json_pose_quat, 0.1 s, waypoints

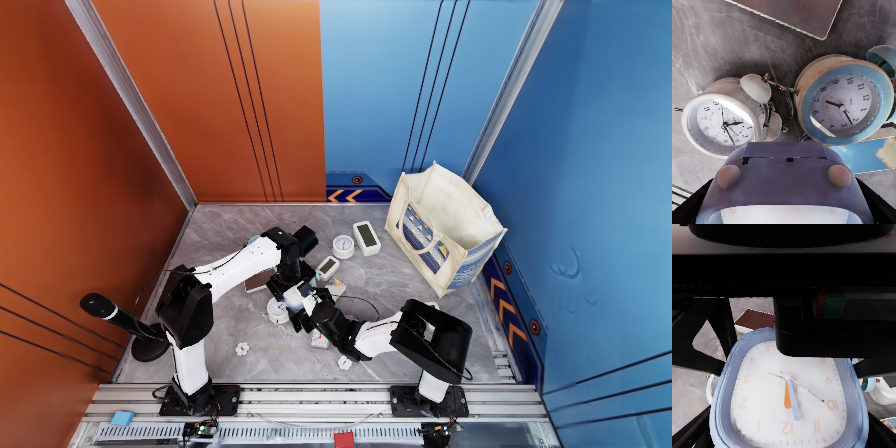R 250 47 103, 69 62 -37, 67 -74 0, 93. L 282 73 110, 0 -1 -100, 65 -76 1, 89. Camera -120 -59 901, 65 0 -76, 0 -100 0
{"right": {"position": [0.250, 0.047, 0.103], "rotation": [0.202, -0.771, -0.298, -0.526], "gripper": 0.093}, "left": {"position": [0.282, 0.073, 0.110], "rotation": [0.004, 0.939, 0.345, 0.000], "gripper": 0.089}}

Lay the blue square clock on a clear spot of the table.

{"right": {"position": [0.255, 0.052, 0.107], "rotation": [0.207, -0.765, -0.294, -0.534], "gripper": 0.047}, "left": {"position": [0.282, 0.073, 0.108], "rotation": [0.002, 0.940, 0.341, -0.002], "gripper": 0.048}}
